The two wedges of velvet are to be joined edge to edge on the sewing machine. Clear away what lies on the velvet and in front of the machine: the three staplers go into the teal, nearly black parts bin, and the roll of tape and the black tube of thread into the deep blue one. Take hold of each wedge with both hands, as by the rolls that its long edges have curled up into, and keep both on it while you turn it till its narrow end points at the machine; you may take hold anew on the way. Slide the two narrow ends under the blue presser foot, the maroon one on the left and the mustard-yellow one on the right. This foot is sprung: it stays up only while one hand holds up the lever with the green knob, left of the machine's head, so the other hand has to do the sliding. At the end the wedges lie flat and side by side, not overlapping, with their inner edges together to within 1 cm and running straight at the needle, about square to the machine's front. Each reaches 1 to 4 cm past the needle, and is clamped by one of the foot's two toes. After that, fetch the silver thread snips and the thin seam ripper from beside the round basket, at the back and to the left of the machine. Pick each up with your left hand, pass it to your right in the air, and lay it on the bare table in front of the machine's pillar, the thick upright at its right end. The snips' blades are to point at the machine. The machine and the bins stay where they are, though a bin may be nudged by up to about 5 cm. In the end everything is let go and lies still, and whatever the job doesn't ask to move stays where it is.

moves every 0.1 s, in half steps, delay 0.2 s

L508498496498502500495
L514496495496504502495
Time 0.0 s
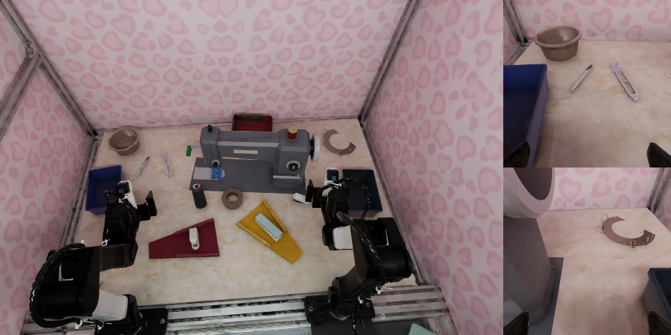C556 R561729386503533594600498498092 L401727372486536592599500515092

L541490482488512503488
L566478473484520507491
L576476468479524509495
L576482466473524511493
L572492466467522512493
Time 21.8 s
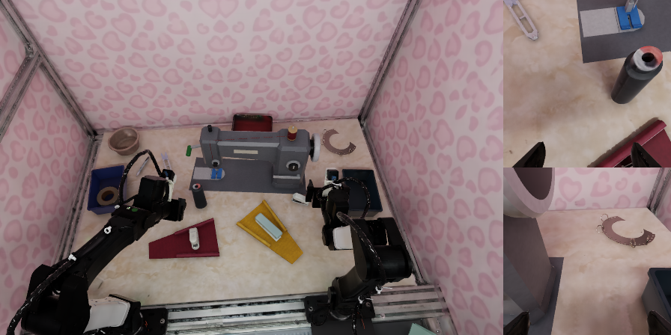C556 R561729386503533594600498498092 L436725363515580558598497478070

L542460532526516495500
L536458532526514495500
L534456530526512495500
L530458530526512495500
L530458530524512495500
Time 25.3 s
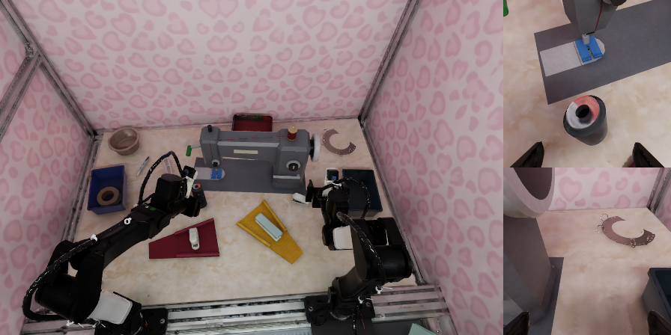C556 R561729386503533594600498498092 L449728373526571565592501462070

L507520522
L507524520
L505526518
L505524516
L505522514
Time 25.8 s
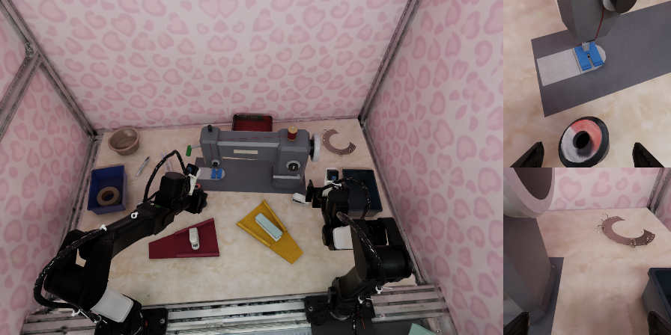C556 R561729386503533594600498498092 L451730376527570566592501462070

L503522514
L501522510
L502520508
L500518506
L500516504
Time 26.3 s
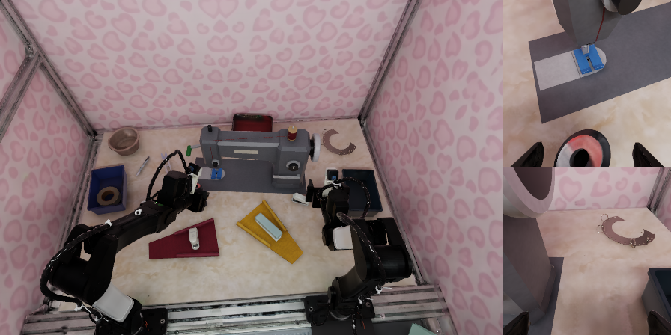C556 R561729386503533594600498498092 L452731378527570567592501462070

L500518504
L498518502
L498516502
L498508500
hold
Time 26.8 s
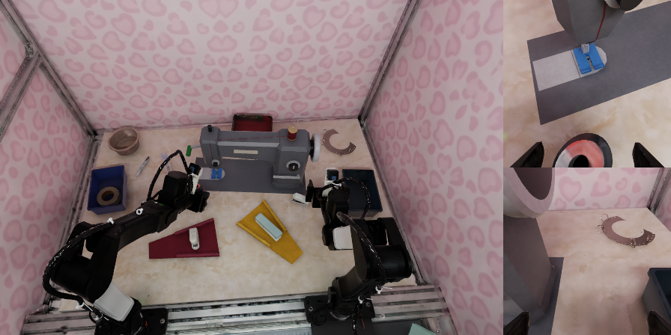C556 R561729386503533594600498498092 L452733378527570566592501462070

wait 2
L498504498
L498504498
L498504498
L498504498
L498504498
L498504498
L498504498
L498504498498500500460
L498504498498500500460
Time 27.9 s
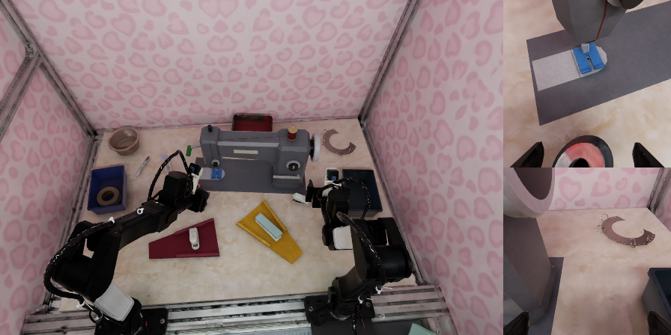C556 R561729386503533594600498498092 L452733379527570566593500462070

L500504498498500500460
L498506496498502502465
L498504496498502502466
L498504496498502502466
L500500498
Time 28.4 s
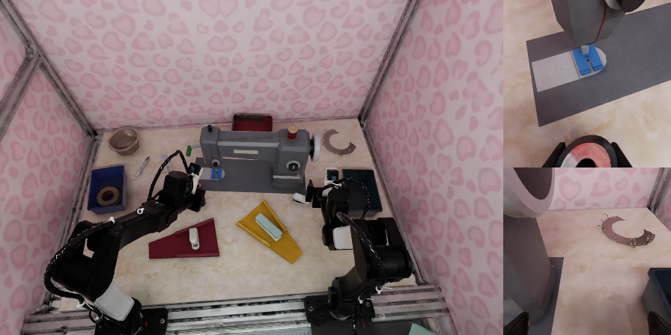C556 R561729386503533594600498498092 L452733379527569567593500462035

L502496500500502502490
L502482504504500500490
L504466506506500498490
L498432502510496497490
L492400496512492495490
L478380491514486495490
L468370494516480493490
L448390501512476495490
L428418506506474496490
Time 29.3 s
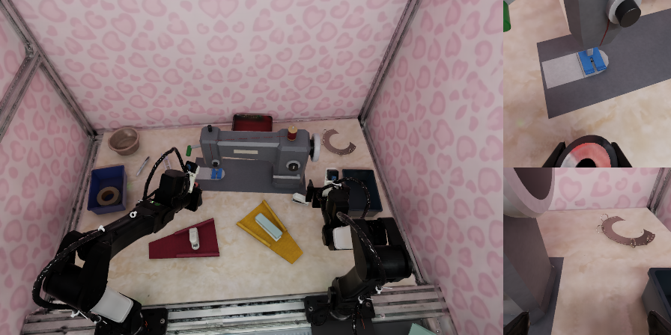C556 R561729386503533594600498498092 L449723376524568569594501466035

L415436511502472498490
L409446519502474498490
L411444525506476496490
L414444527508480496490
L414444531510482497490
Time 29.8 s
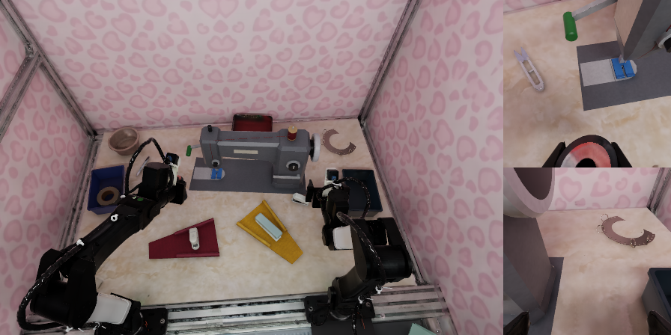C556 R561729386503533594600498498092 L434717378512570570598501482035

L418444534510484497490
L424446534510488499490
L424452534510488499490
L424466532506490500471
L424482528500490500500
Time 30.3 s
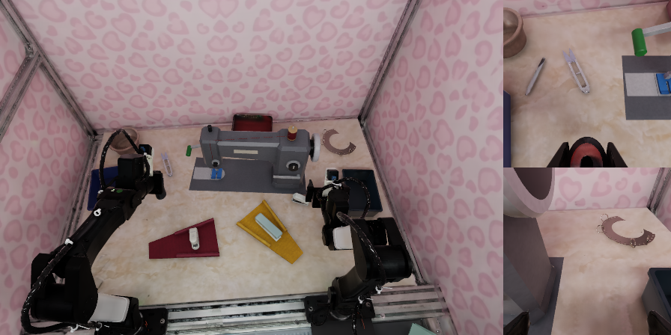C556 R561729386503533594600498498092 L416710383502568573600500497000

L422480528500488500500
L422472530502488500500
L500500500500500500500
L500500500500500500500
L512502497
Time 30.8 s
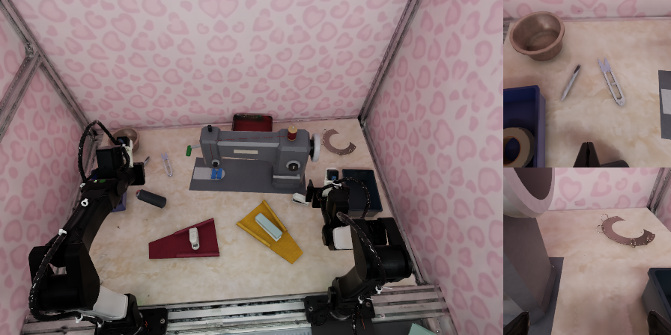C556 R561729386503533594600498498092 L400710387493570571600501508000

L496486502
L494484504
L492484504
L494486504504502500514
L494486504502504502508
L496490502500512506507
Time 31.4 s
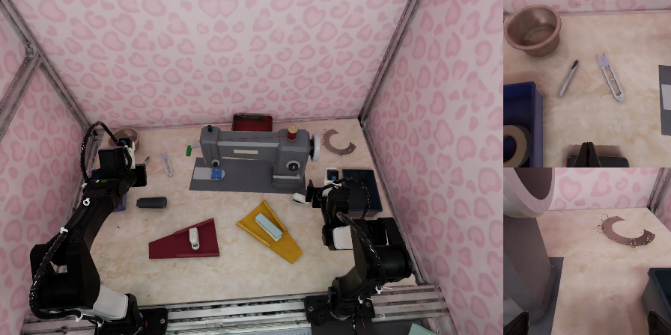C556 R561729386503533594600498498092 L403712386495571570600501506002

L502494498496522508500
L506500496493532512508
L508504494489540513506
L510512495485548517509
L512516493483552517506
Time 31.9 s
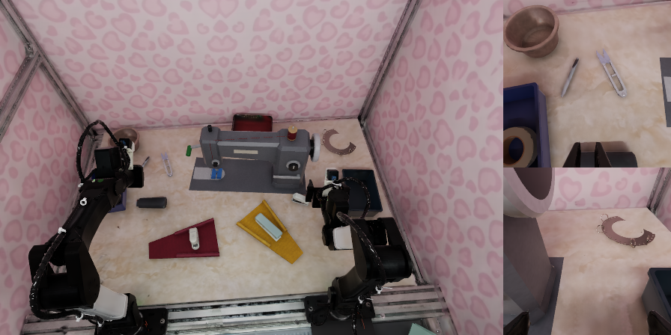C556 R561729386503533594600498498092 L402713385499573568600506495015

L513516489483554517508
L515518485481554517505
L515518483481556517508
L517518483481556517506
L515520481481556517508
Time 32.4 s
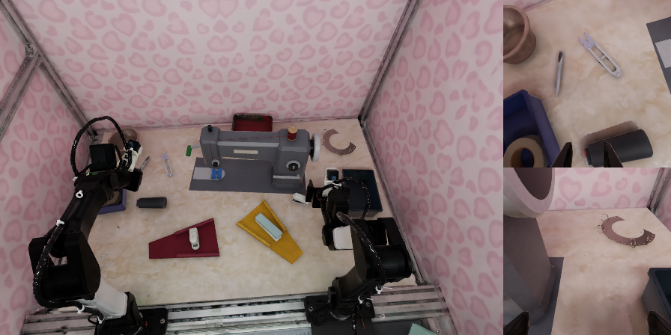C556 R561729386503533594600498498092 L402716384509581558593514466027

L515520479479556517506
L515520479479556517508
L513520477479554515506
L513522475479554515508
L513524473477554515506
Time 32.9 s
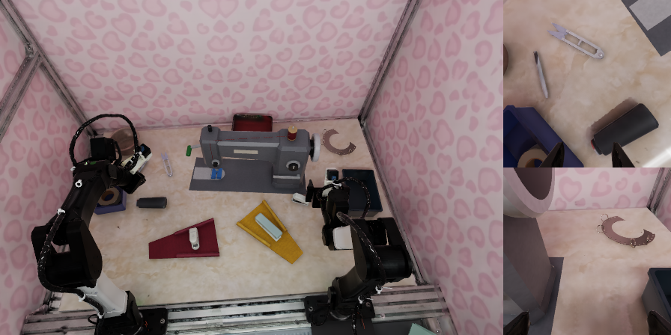C556 R561729386503533594600498498092 L403719382514588545576519438040

L513522473477554515508
L513522473477554515506
L514522471477554515508
L514522471477554517506
L514524469475554517508
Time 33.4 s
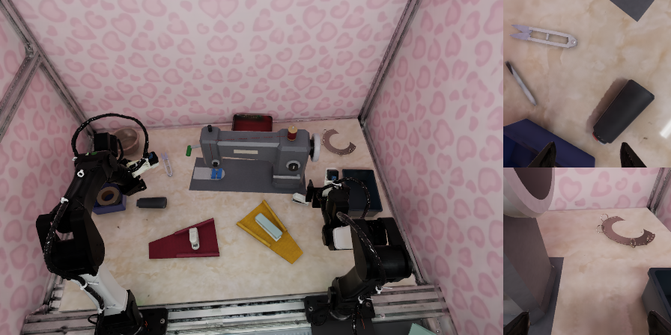C556 R561729386503533594600498498092 L403723380516594530552518416053

L516522469475554517505
L513518473479542513500
L512516471481538511500
L510516470479538511500
L511512477481532509500
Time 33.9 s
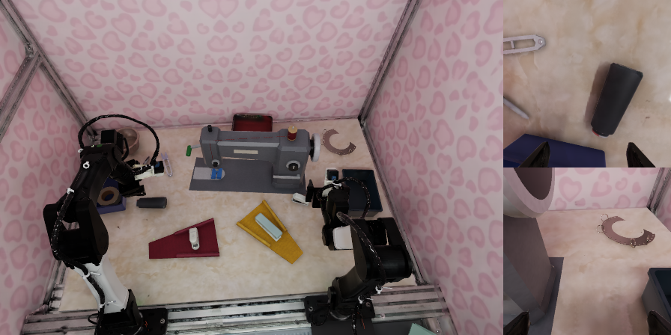C556 R561729386503533594600498498092 L404726378513598517526513405061

L511514479481532509500
L511514475481532509500
L511512475484528507500
L511510477486522505500
L511506481488516503500
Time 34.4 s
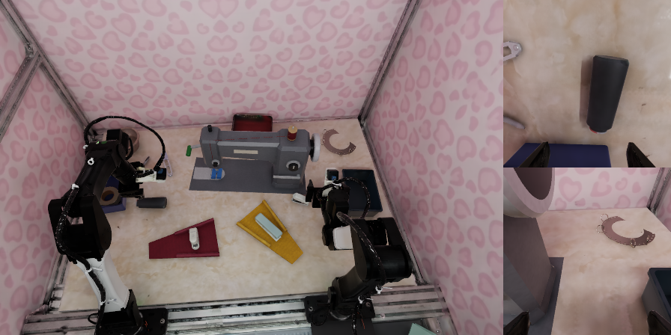C556 R561729386503533594600498498092 L404728377509599509508509401061

L509504482488510501500
L511504485490506499500
L511504485490506499500
L511504485490504499500
L511504487492504498500
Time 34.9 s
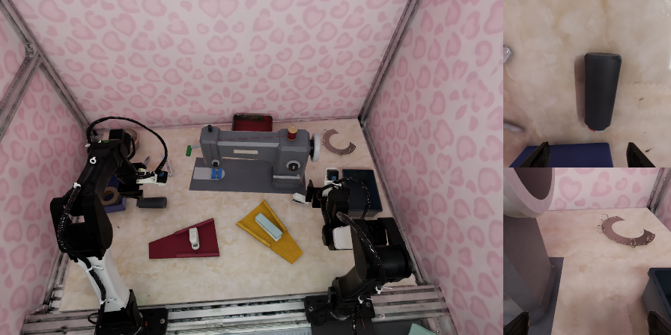C556 R561729386503533594600498498092 L404728376507599507503507400061

L507502490494502498500
L502502494
hold
hold
hold
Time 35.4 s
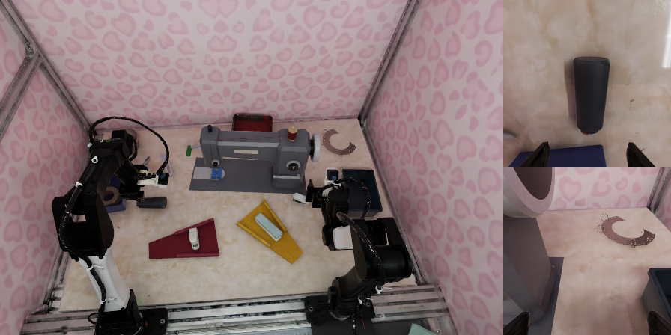C556 R561729386503533594600498498092 L405729374508600503502503400061

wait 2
L504506502
L506514502
L512542503500502500500
L516562503
L518574501498504500500
L514568503
L510552509
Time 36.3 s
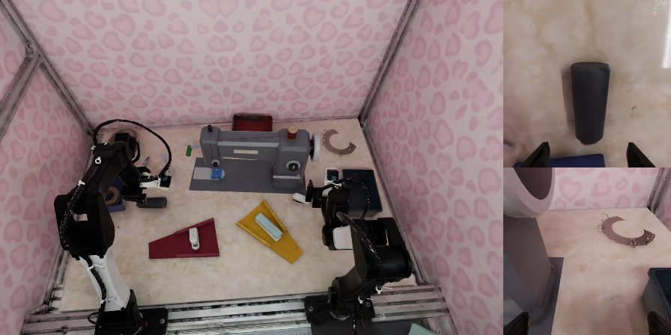C556 R561729386503533594600498498092 L407735374508600501500501400061

L506534508
L506528506
L504528502
L504532498500500500500
L504532498
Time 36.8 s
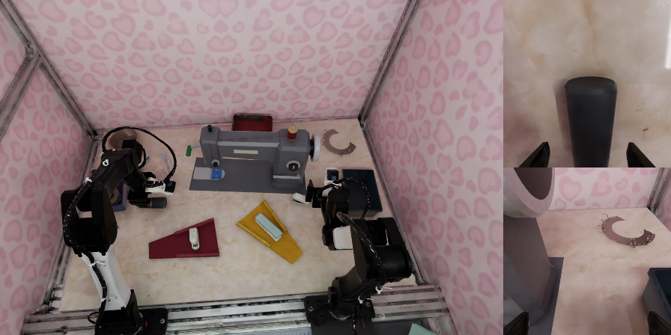C556 R561729386503533594600498498092 L408741375508600502499503400061

L506530498
L506530496
L506528496
L504524496
L502518496
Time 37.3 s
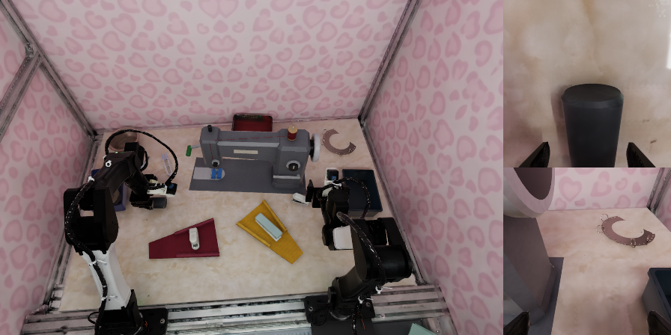C556 R561729386503533594600498498092 L408745375508600502498502400061

L502514496
L502512494
L502512494
L502512492
L502510494
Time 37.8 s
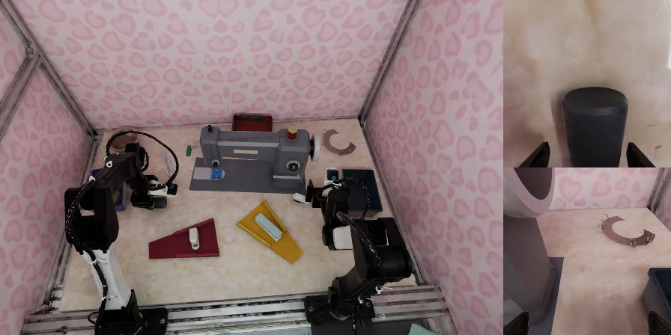C556 R561729386503533594600498498092 L408746375508600503498503400061

L502506496
hold
hold
hold
hold
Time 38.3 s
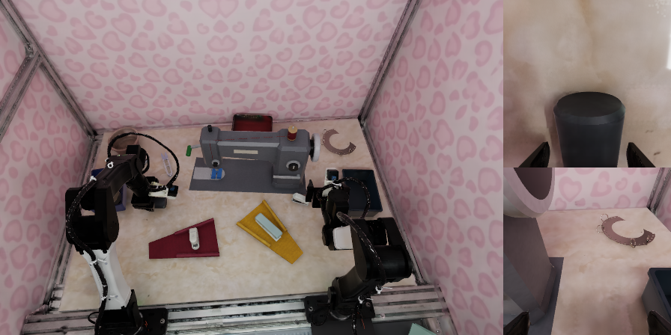C556 R561729386503533594600498498092 L409747375508600502498502400061

L500500500500500500460
L500500500500500500460
L500500500500500500460
L500498498500500500461
L500498498500500500461
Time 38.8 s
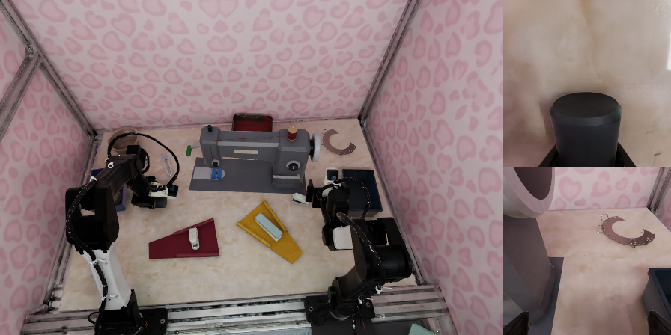C556 R561729386503533594600498498092 L409747375508600502499502400039

L500500498500500500461
L500494500
L500490504
L500476508506500500490
L499462510508500500490
L499442510512496501490
L499422510516492501490
L500408506516482499490
L500400502518472499490
L500408494514462499490
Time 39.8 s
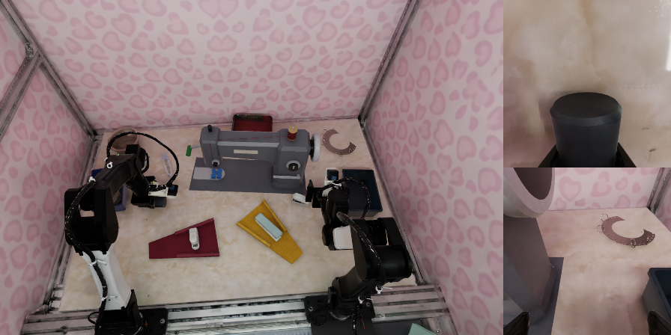C556 R561729386503533594600498498092 L409743375508600504502504400039

L499420486510454497490
L497430482506450496490
L495436478502446496490
L487440483502444496490
L479440489502442496490
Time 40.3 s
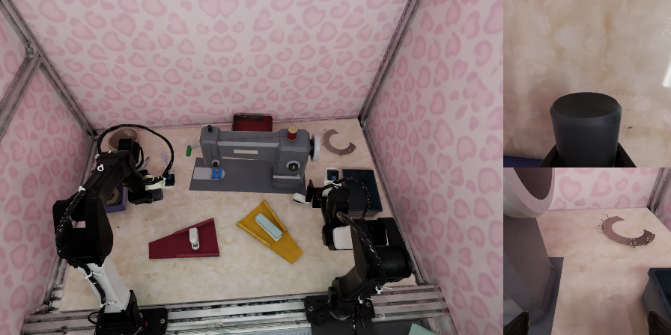C556 R561729386503533594600498498092 L409732372508599510527508404039

L466436502506442498490
L455432514508440498490
L443426525510440501490
L436426529510440501490
L438434527506440500490
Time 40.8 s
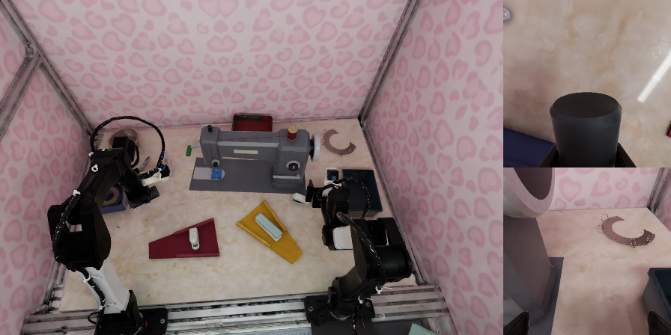C556 R561729386503533594600498498092 L406727371507599510557504418039

L439446523502442500490
L439462521498442498490
L437472519498442498490
L435478521500442500490
L435480523500442500490
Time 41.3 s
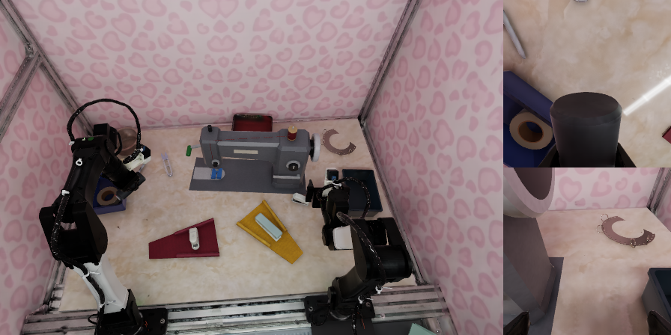C556 R561729386503533594600498498092 L396718376505599513582503442039

L432486526502442500490
L430490528502440500490
L428496526502440500490
L428496528502442502490
L426502528502444502490
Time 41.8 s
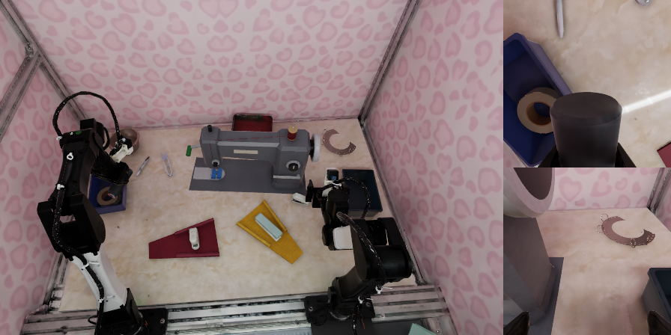C556 R561729386503533594600498498092 L386719381504599512596500473039

L426504528504448502490
L443500517504462504490
L447502515504468504490
L449500517506472506490
L449500521506474506490
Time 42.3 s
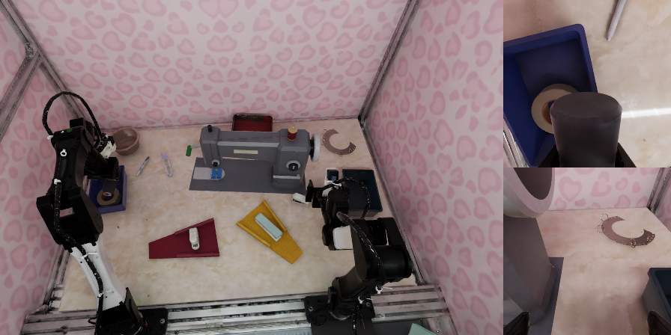C556 R561729386503533594600498498092 L378723384502599511600498500039

L453498516506480506490
L455496516506484508490
L459494514508486508490
L459494518508486508490
L457494518508486508490
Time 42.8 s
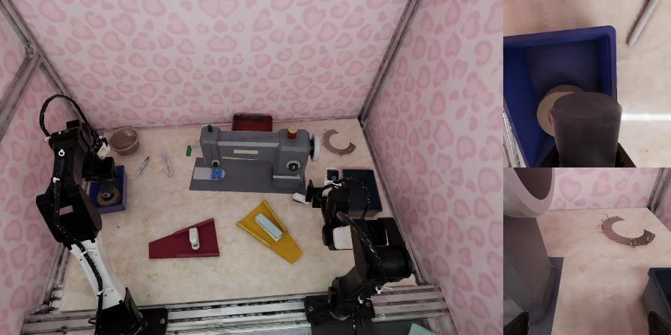C556 R561729386503533594600498498092 L374726385502600510599497511039

L459494516508488508490
L459494516508490508490
L461492516508490508490
L463490516508492508490
L467488514508494508490
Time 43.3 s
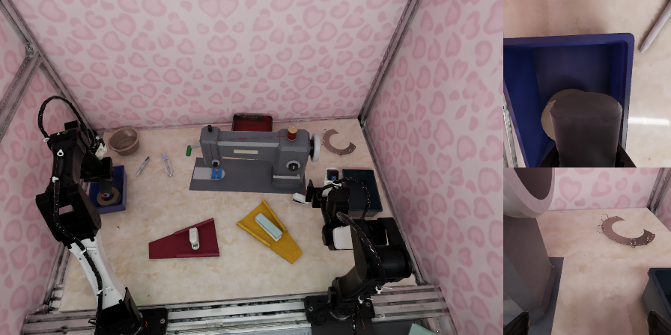C556 R561729386503533594600498498092 L371728386502600510599497516039

L469484512508494508490
L471482512508496508490
L471482512508496508490
L471482512507496510490
L475486509506496508490
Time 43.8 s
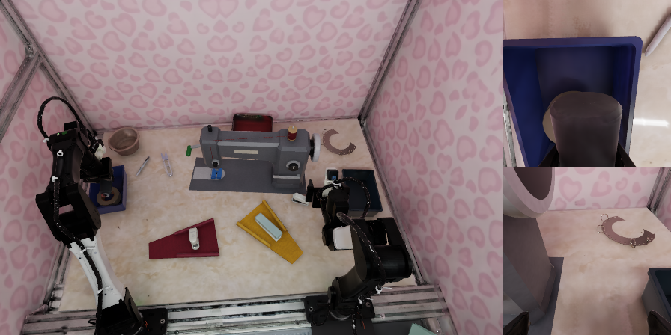C556 R561729386503533594600498498092 L371728386501599510598497517039

L484492505504498506490
L494496504
L498498504
hold
hold
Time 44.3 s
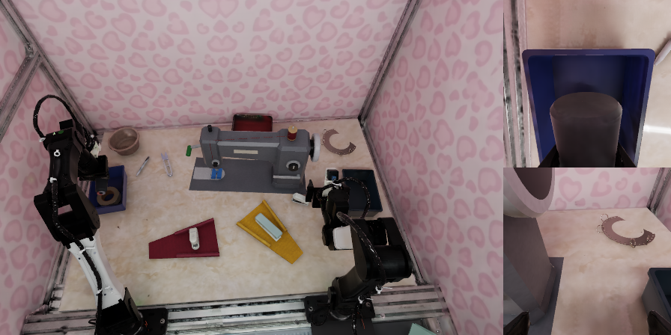C556 R561729386503533594600498498092 L367727387498599513598500519039

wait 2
L502502498
L502506496
L502518492
L503530486496500498490
L503538482
L501532488
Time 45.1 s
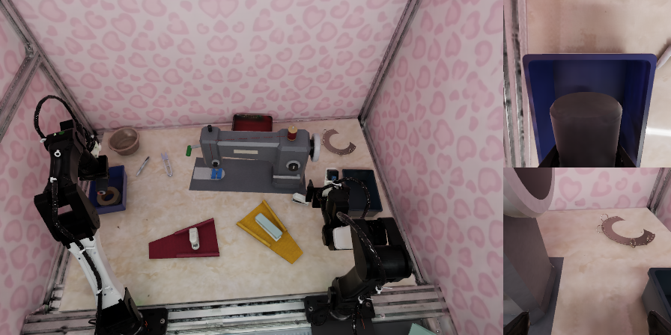C556 R561729386503533594600498498092 L367730387498599512598500519039

L501530490498500500490
L498514494
L498508496
L498514494
L501520490
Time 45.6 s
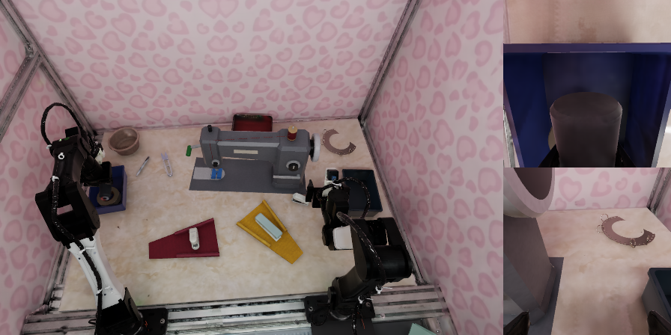C556 R561729386503533594600498498092 L367735387498599511598500519039

L501520490496500500490
L501516490
L501516490
L503520490
L503522488494500498490
